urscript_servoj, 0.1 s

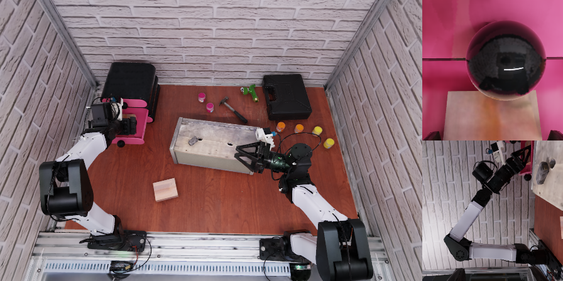R joints 8 71 27 45 -70 91, 262 -107 235, 20 98 0, -3 0 -100, 47. L joints 9 94 58 -9 5 6, 440 353 103, 69 1 -72, 1 -100 0, 82. Camera -94 -28 961, 48 2 -88, 6 -100 1
servoj([0.1481, 1.2446, 0.4739, 0.7803, -1.2250, 1.5886]) # right
rq_move(119) # right
servoj([0.1523, 1.6479, 1.0065, -0.1633, 0.0904, 0.1024]) # left
rq_move(18) # left

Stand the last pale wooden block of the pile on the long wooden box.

servoj([0.1525, 1.2366, 0.4780, 0.7513, -1.2176, 1.4116]) # right
rq_move(118) # right
servoj([0.1563, 1.6386, 1.0216, -0.2217, 0.0970, 0.1015]) # left
rq_move(19) # left
